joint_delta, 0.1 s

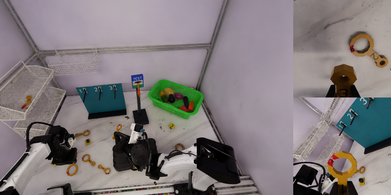R joints 71 84 33 52 33 51, 217 55 227, 79 61 0, 38 -50 -78, 10. L joints 6 64 42 -65 5 3, 169 309 73, 5 -7 -100, 3 -100 7, 15. Camera -126 -65 822, 69 -5 -72, -8 -100 -1

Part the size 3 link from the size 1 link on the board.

R500500500500500500490 L486541449514458505485
